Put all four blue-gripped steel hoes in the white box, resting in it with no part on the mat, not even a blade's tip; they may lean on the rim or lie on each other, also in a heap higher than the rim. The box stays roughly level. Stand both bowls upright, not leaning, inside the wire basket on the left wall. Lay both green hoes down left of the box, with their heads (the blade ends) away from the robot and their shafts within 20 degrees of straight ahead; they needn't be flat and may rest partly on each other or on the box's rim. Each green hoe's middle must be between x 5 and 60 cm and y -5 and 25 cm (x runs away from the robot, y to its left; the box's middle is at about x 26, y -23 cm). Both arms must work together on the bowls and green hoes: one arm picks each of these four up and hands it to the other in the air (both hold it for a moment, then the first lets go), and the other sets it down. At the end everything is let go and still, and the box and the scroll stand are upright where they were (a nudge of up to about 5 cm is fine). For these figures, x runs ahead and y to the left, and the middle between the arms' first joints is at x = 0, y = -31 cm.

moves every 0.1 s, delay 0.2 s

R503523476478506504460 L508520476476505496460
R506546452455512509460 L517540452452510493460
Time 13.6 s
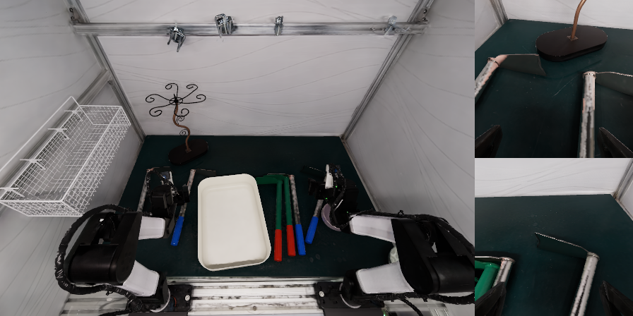C550 R587673364500543590600502499094 L430680359484546587599502516094

R507531450447516513469 L521521454445514490469
R506508456449519514489 L521499463446515488489
R506497462451520513494 L520491469447515488494
R506497462452520513500 L520488471448515488500
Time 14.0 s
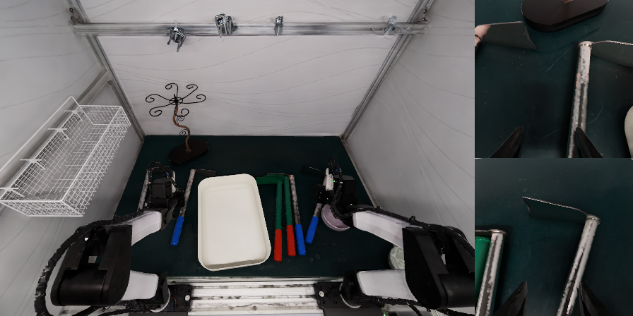C550 R588680357502570571599509488048 L433683355493571570600501508047

R508507468454518512500 L519502475451514489500
R509513472457517512500 L516511477455512490500
R507511478467513509500 L512514480465509492500
R504506484477509507500 L509509485475507494500
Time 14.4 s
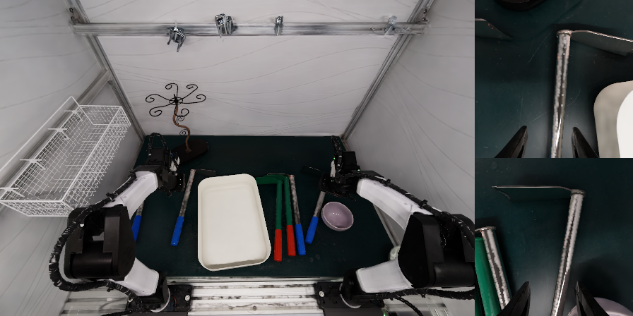C550 R590676355503592540594511467045 L438676358508592538600493497044

R500502486486505504500 L506504485484504496500
R499500489491503503500 L504501487490503497500
R499499492494502502500 L502500489494502498500
R500498496496501501500 L502499492495501498500
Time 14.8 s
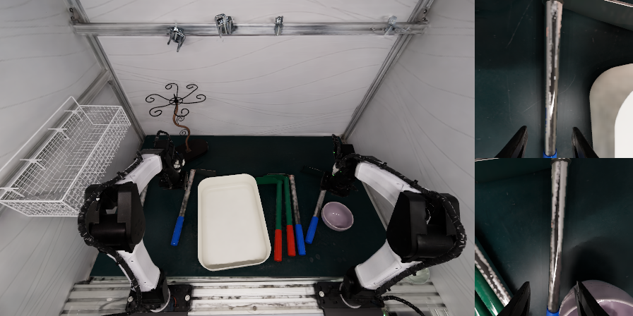C550 R592678353500598520590509457045 L440679357514598517599487493044

R500498498 L501499495496501498500
R501498499 L501499496497501498500
R501498499 L501499497
L501500497
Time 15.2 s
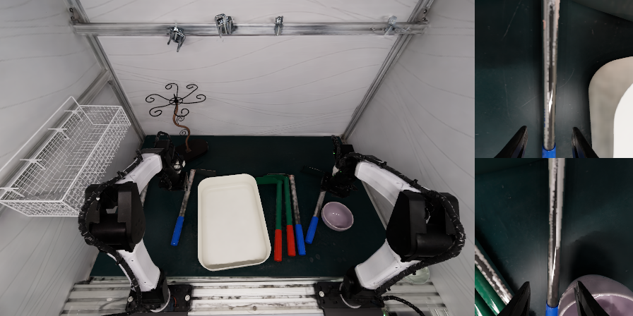C550 R592678351499599516589508456045 L440678355515598513599486493044

hold
hold
hold
hold
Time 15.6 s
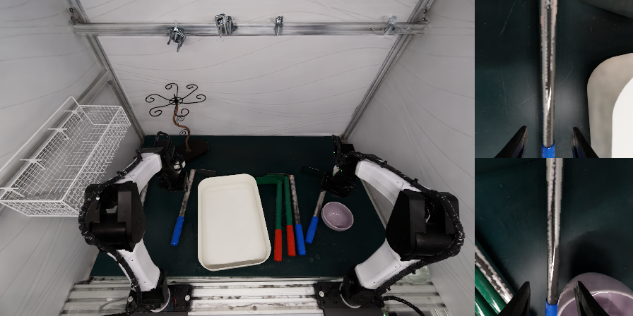C550 R592678351499599515589508455045 L441678354516598511598485492044

hold
R500511509503501500500 L499512508503499500500
R501523516506502500500 L499523516505498501500
R501533514504502500500 L501534513503498500500
R501540507501502500500 L503540506500498500500
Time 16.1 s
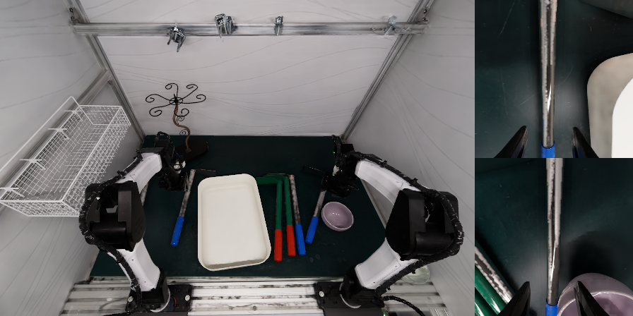C550 R592679352499599516589508455045 L441679355516598512598485492044

R500534503 L504535501
R500528502 L504527501500498500500
R500520502501500500500 L503519501
R500517502 L503516501
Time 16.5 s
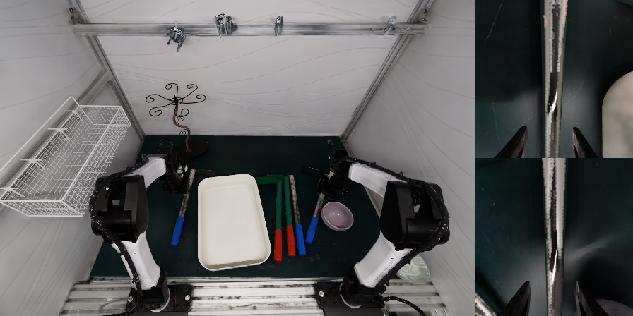C550 R592689354499599515588508453045 L441690357516598511598484493044

R500514500 L504514498499499500500
R500512497 L504513497
R499510495 L504510496
R499509494 L504507497
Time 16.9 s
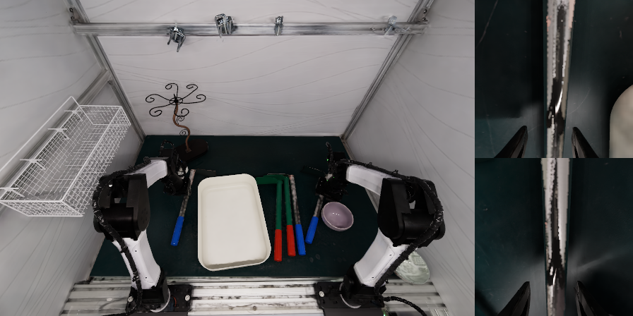C550 R592693355499599516588509453045 L440693358516598512599484493044

R499508493 L504506497
R499508493 L504506496
R499508493 L504506496
R499507492 L504506496
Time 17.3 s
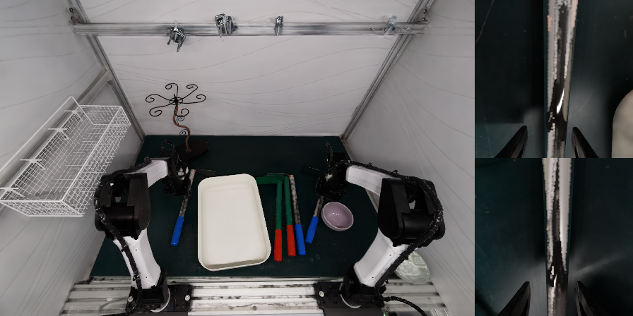C550 R592693356499598518588509453045 L440694358516598512599484493044

R500506491496500500500 L503505496
R500505490496500500500 L502503497
R500505490496500500500 L500502498
R499505490496500500500
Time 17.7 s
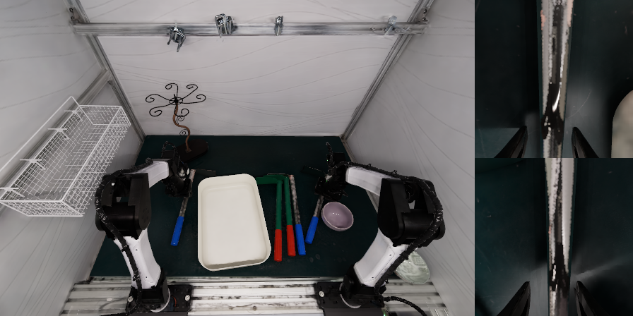C550 R592694357499598520588510454045 L442695357517598511599484493044

R499505490495500500500
R500504490495500500500
R500504490495500500500
R503504495495500500500
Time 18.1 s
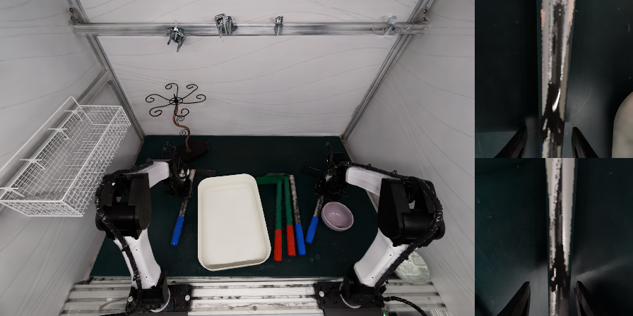C550 R592694357499598520588510454045 L442696357517598511599484494044

R506504501495500500500
R507503504495500500500
R508502507496500500500
R507498508
R506496510
R505494510
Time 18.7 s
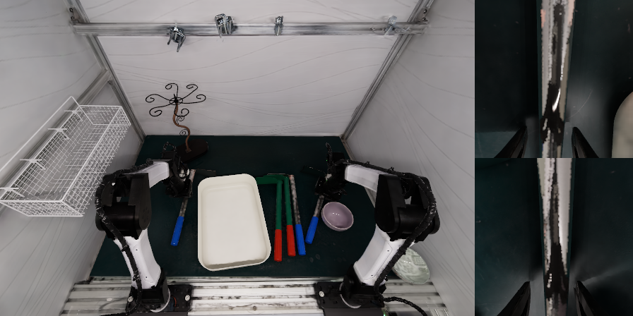C550 R593696357499599515588509452045 L442696357517598511599484494044

R504493510
R504493510503499500500
R503492510503499500500
R504492510503499499500
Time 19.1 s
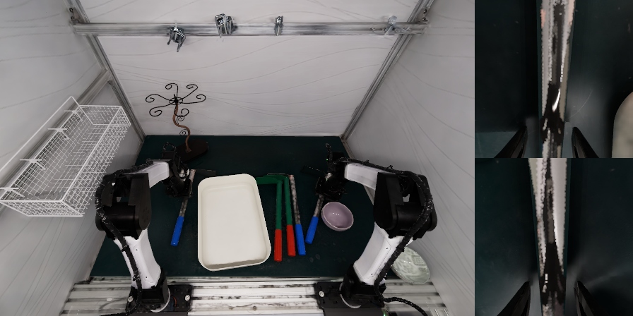C550 R594697357498599513588508452045 L442696357517598511599484494044

R503492510503499499500
R503493511504499499500
R502494511504499499500
R501495511505500499500
R501495510504500499500
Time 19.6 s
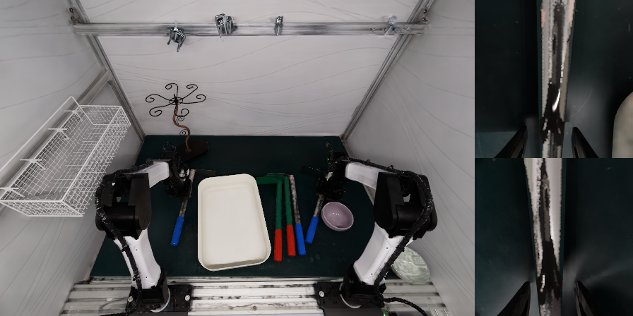C550 R594696357498599511588507452045 L442696357516598511599484494044

R501497507503500499500
R501497506
R501498505
R500499503
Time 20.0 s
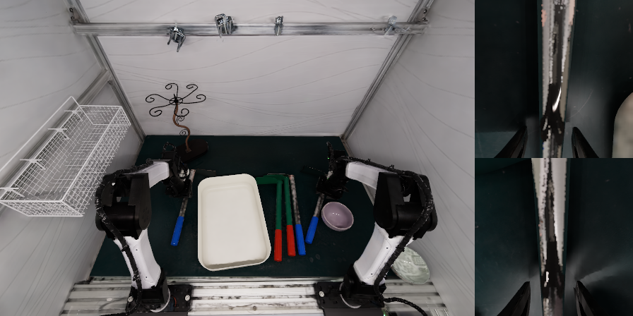C550 R595695358498599513588508453045 L442696357516598511599484494044

hold
hold
hold
hold
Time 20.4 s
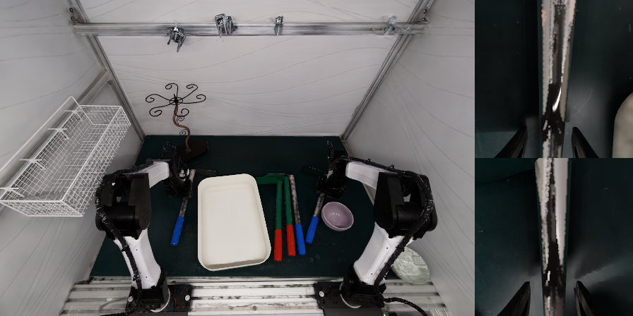C550 R595695359499599515588508453045 L442696357516598511599484494044

R500500499500500501464 L500499500500500500464
R500500499500500501464 L500499500500500500464
R500500499500500501482 L500499500500500500482
R499500500500500501489 L500499500500499500488
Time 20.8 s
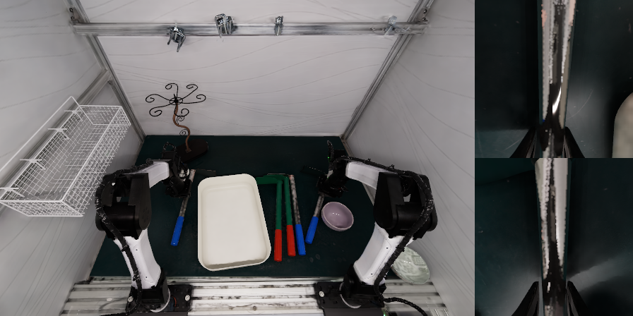C550 R595695359499599515588508453028 L442696357516598511599484494026

R498500500500500501489 L500499501500500501488
R499500500500500501489 L500499501500500501488
R495485487494500501490
R492469475488501501490
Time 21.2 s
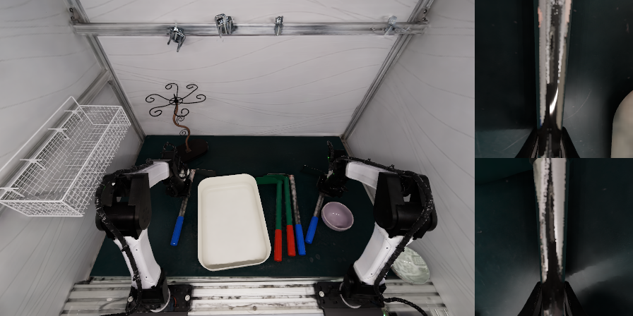C550 R595695359500599515588507453021 L442696357517598511598484494021

R491441483490501501490
R491418494495502501490
R476408503502499501490
R461410501506497501490
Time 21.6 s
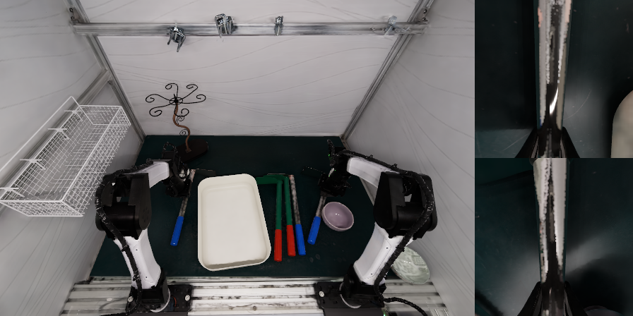C550 R595688357499600506588504452021 L442696357517598511598484494021

R438440478500492502490
R424467459494489502490
R420486448489488502490
R421491447489488503490
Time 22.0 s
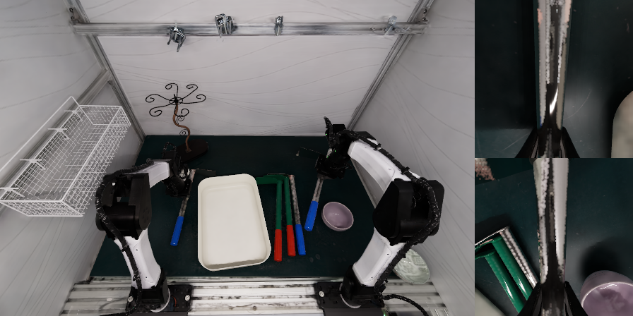C550 R582665361497599513591508459021 L442696357516598511599484494021

R423491449490489503490
R425489451491489503490
R424489452491488503490
R424488455491488503490
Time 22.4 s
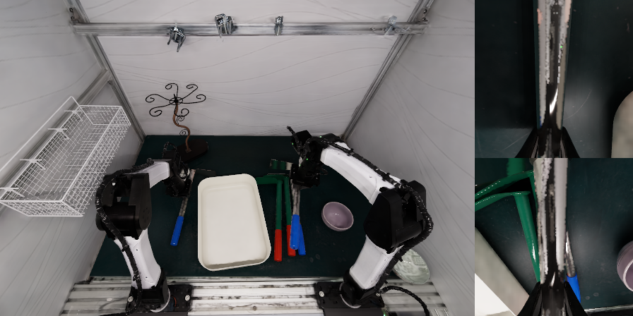C550 R554665347495600502597506476021 L442696357516598511599485494021

R424493456490488502490
R426496455489488500490
R420498462492487503490
R413497470496487506490
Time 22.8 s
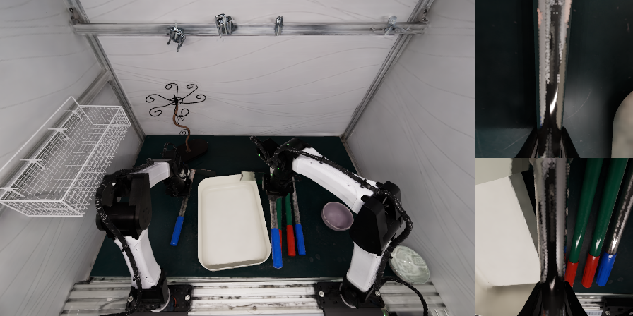C550 R528662335492600495600508494021 L442696357516598511599485494021

R430514478498490506490
R451530481497494503490
R482544484495498498490
R498551489494501496490
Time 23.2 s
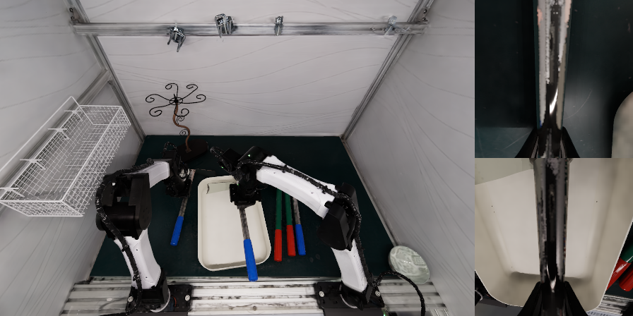C550 R502664328488599492599513510021 L442696357516598511599485494021

R505546493495502496490
R503537494497502497490
R500524496
R499517497499501500490
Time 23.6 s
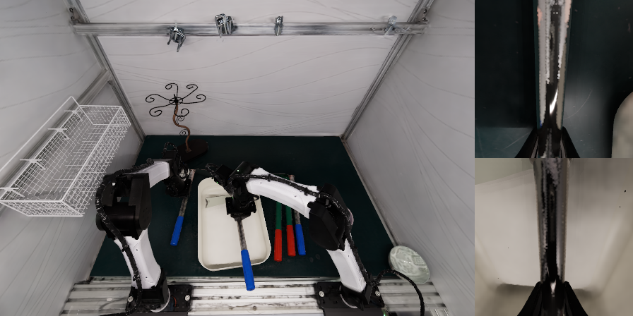C550 R500680322494599486599508512021 L442696357515598511599485494021

R501513497498501499490
R502511496497501498490
R503509495497501498490
R504506494497501498490
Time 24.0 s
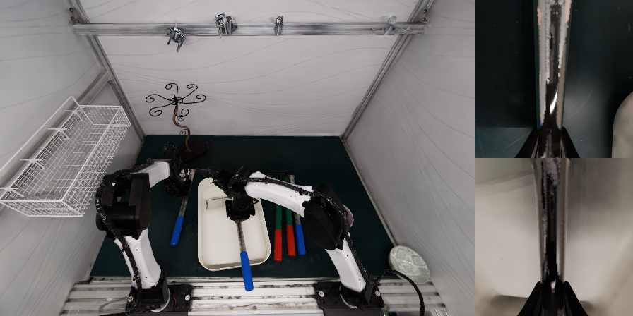C550 R500685323493599486599509512021 L442696357515598511599485494021

R504503494
R504503494498501498490
R504503494498501498490
R504503494498501498490
R505503495
R503502495
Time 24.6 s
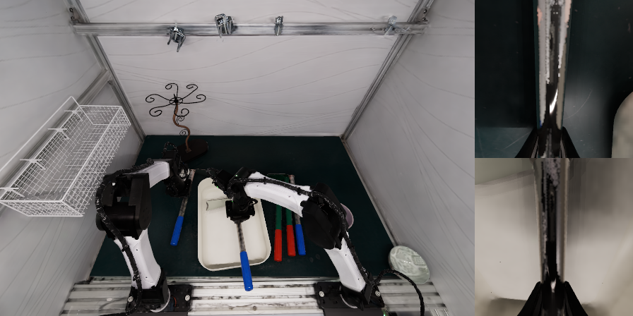C550 R500686323493599485599508512021 L442696357515598511599485494021

R502501496
R501500496
R501500496
R501500496
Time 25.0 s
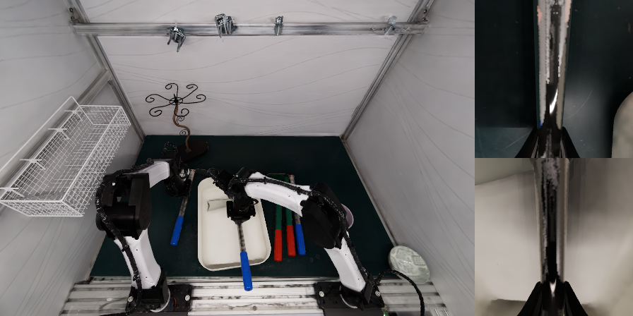C550 R500687323494599485599508510021 L442696357515598511599485494021

R501499496
R501500496
R501500496
R501499496499500499516 L500486487495500499490
R501499496499500499516 L501471475489500499490
R508484495498499498512 L499446479491497500490
R514468501498499497500 L498424487495495502490
R513446519505501503500 L506412493502490505490
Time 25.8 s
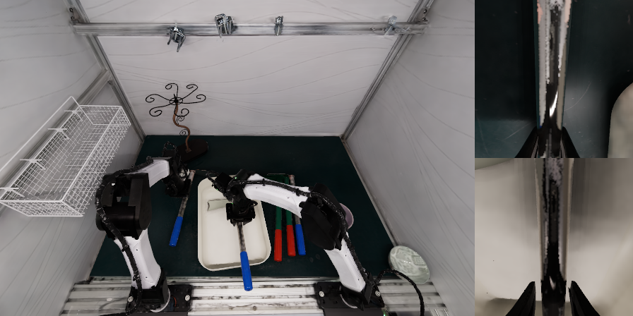C550 R500687320496599483599506511035 L442693354515599505599485495021

R506427536513501511500 L515412493506487507490
R529432543518504511500 L535439469501487509490
R554446544519506508500 L551466446494487510490
R574467539518507504500 L558486433490487511490
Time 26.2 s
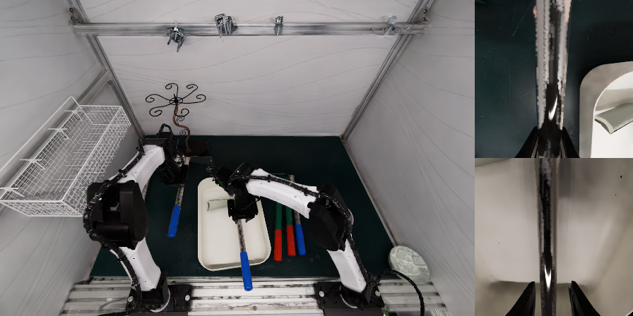C550 R503676322495599485599507511035 L444669356509599511599490503021

R577481539518507502500 L556495429489485513490
R572488543519505503500 L555497437493485513490
R566489547521503505500 L555495446497486512490
R566500547520503505500 L554504458501490509490
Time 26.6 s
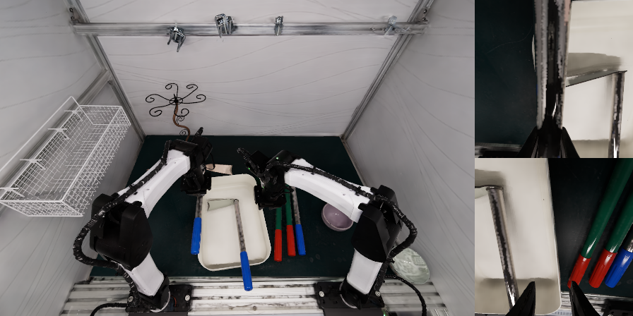C550 R527666328492600497600508503035 L467663338500600502600500507021

R566511544518502504500 L551513467502494506490
R560524536512502502500 L529528480501495506490
R552530531509501501500 L510539490501495506490
R536524526507500501500 L495538496501495506490
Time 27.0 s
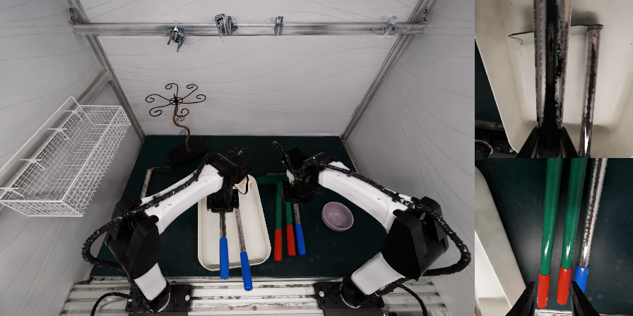C550 R550669336491599508599510495035 L487665323492600500599508508021

R525516522507500501500 L489533498500496506490
R511505522507499502500 L492523500501498504490
R506501519507499502500 L493518501502498503490
R503498518506499502500 L493513500501499503490
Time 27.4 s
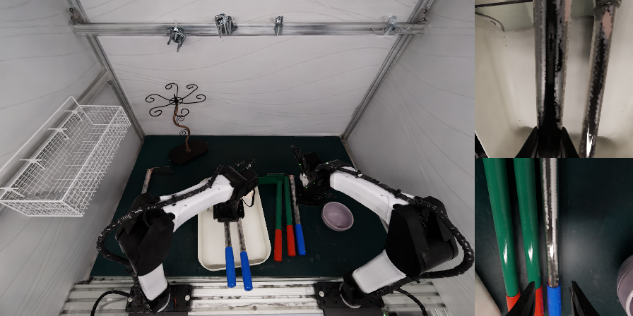C550 R563678338492599508599508492035 L489676320488599498599512511021

R503498516505500501500 L492511499501499504490
R503498515505500501500 L492509499500499504490
R504498515505500501500 L491507498500499504490
R503498513504500501500 L491506498500500504490
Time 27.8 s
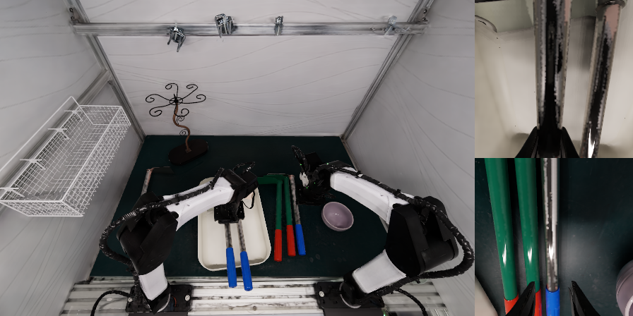C550 R563679339492599510599509494035 L489679320489599498599511512021

R501499509 L490505497500500504490
R499499506 L490504497500500504490
R499499504 L490504497500500504490
R499498503 L492502498500500503490
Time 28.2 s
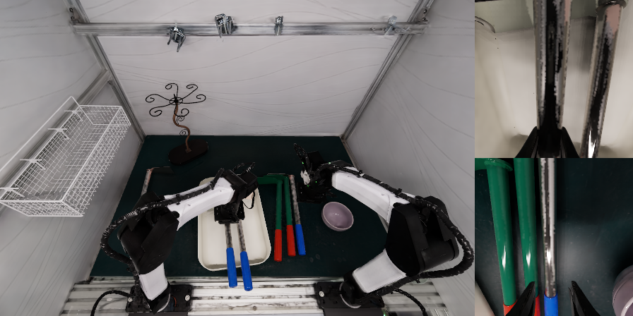C550 R564679342491599513599510494035 L489679320489599498599512512021

R499497502 L495501500
R499498502 L497499500
L498499500
L498499500
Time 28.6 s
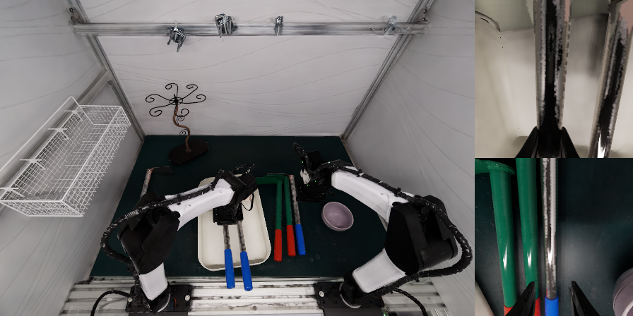C550 R564678343491599514599510494035 L487680320486599498598514512021

hold
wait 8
R499511507502500501500 L500499499500500500515
R497523514505500501500 L500499499500500500515
R497533512503500501500 L494483493497501504512
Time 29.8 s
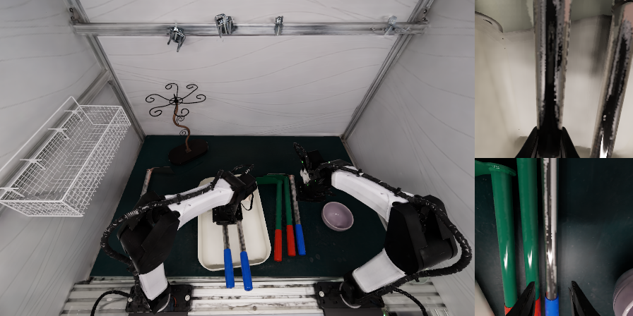C550 R564678343491599514599510494035 L487681320485599498598515512021

R499540505 L487468487494502508500
R500535501499500500500 L491451503500506505500
R500528500 L495439521508509500500
R499520501 L472456530511510501500
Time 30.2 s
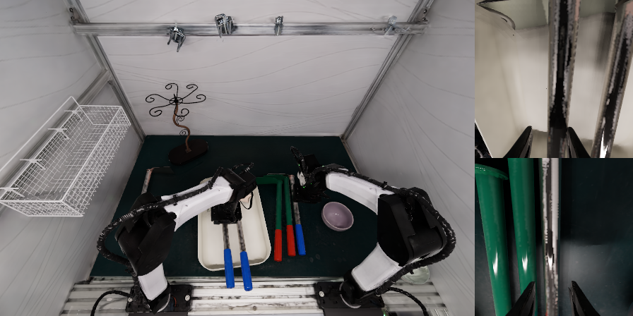C550 R563687346491599515599510494035 L485675319483599497598517511034

R500517499500500500500 L446478532511509504500
R500514497 L426499530509508509500
R501513496 L425509532509509510500
R502510494 L431510537511511509500
